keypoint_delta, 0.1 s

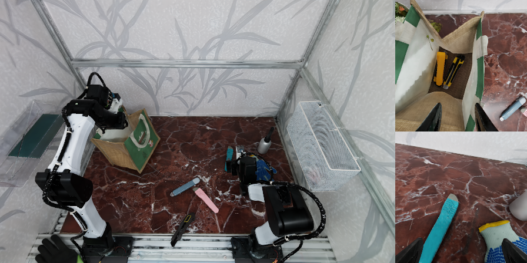R 214 848 501, 1 48 87, 99 -13 6, 95. L -333 642 555, 14 87 47, 99 -11 -9, 39. Camera 929, 0 78 63, 100 0 0

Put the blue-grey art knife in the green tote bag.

R500500500 L525491461506496506498490520
